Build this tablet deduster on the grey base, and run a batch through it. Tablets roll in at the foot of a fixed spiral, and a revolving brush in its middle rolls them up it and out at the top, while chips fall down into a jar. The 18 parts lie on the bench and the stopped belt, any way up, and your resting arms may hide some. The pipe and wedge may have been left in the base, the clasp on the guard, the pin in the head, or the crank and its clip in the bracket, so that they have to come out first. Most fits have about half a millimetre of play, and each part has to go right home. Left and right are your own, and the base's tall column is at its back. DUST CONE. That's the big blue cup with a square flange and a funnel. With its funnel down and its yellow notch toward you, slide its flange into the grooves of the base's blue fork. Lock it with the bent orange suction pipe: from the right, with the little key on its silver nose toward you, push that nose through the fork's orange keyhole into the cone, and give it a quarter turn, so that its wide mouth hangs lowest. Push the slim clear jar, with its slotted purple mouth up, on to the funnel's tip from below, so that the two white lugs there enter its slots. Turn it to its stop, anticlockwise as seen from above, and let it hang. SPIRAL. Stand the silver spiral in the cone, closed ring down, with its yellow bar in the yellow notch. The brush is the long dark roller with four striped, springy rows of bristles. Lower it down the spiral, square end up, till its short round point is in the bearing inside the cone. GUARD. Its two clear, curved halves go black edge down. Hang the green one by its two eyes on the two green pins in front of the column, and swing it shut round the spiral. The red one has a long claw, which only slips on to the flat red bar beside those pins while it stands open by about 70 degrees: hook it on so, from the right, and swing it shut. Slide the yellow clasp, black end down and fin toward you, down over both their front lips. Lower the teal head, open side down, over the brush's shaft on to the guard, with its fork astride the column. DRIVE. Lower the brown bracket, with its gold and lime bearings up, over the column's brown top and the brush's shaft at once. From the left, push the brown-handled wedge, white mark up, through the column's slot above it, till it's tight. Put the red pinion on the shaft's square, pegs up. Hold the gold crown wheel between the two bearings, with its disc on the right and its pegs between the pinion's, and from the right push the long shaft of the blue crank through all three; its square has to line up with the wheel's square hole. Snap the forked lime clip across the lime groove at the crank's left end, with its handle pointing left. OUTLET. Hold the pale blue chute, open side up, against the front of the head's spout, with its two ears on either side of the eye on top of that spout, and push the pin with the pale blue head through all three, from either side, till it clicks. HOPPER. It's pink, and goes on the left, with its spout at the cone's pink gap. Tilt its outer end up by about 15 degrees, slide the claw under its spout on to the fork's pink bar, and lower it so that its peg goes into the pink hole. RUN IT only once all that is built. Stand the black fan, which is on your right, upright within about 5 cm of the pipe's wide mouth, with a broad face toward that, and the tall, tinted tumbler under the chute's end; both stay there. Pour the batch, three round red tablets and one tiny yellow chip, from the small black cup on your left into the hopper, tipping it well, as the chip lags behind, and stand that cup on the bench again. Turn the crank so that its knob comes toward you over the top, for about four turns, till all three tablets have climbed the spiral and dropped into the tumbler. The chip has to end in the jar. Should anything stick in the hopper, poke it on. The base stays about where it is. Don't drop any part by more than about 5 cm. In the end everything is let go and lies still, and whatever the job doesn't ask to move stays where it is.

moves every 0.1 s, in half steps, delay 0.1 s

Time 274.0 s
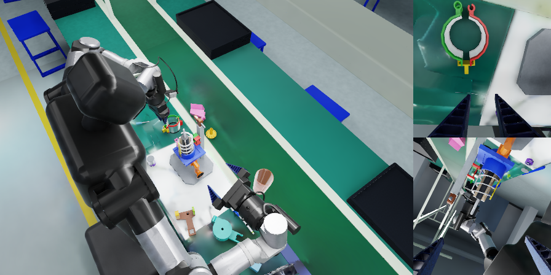C558 R508726349449534579437547438103e490703264 L443777442513599500569492428033e378690465

Re504482491 L478538505520504502500
Re506478489 L488532499510502502500
L494530499
L498528502
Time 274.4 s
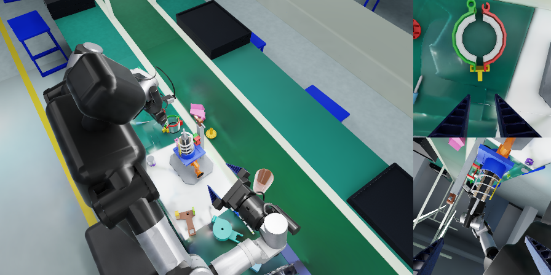C558 R507726349449534579437547438103e491701264 L441784444512599510567499426033e377694464

L500522502
L500518502502500500500
L498516502
Re506482493 L496514499
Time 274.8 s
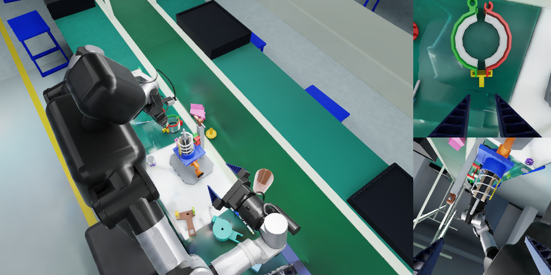C558 R507726349449534579437547438103e491700263 L441788444512599511567500426033e378697463

Re506480493 L500512500
L500512500
L500514500502502500500
L498510500e497514493
